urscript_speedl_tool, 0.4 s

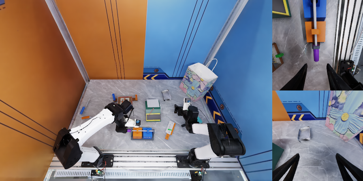R 365 784 497, 4 40 92, 100 -1 -4, 92. L -76 743 295, 16 99 -1, -4 -1 -100, 48. Camera 879, 0 76 64, 100 0 0

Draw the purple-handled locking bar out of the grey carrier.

speedl(in_tool([0.000, 0.000, 0.000, 0.00, 0.00, 0.00]), a=5) # right
rq_move(0) # right
speedl(in_tool([0.001, -0.001, 0.067, 0.00, 0.00, -0.02]), a=5) # left
rq_move(124) # left
